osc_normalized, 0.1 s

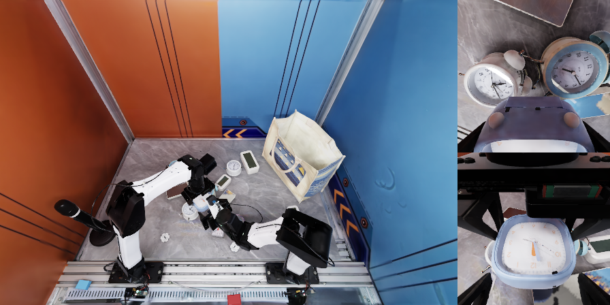R 234 30 108, 70 61 -37, 66 -75 0, 93. L 282 73 110, 0 -1 -100, 65 -76 1, 89. Camera -120 -59 901, 65 0 -76, 0 -100 0

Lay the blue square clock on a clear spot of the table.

[0.017, 0.016, -0.005, 0.000, 0.000, 0.000, -1.00, 0.000, 0.000, 0.000, 0.000, 0.000, 0.000, -0.03]
